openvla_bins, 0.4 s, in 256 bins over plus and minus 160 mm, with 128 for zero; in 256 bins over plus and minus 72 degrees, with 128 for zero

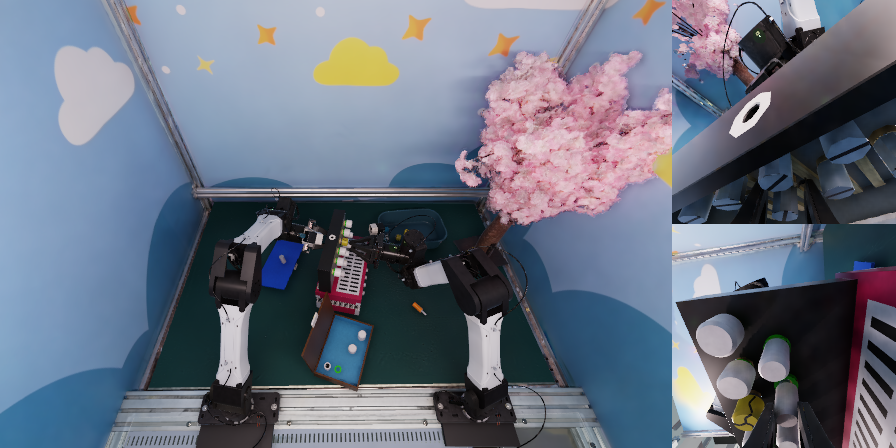R 52 67 916, -98 -18 12, -5 73 68, 18. L -7 54 915, 98 21 6, -20 98 -5, 27. Camera 903, 1 -65 -76

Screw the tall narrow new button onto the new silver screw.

128 128 128 128 128 128 0 128 128 130 61 114 124 74
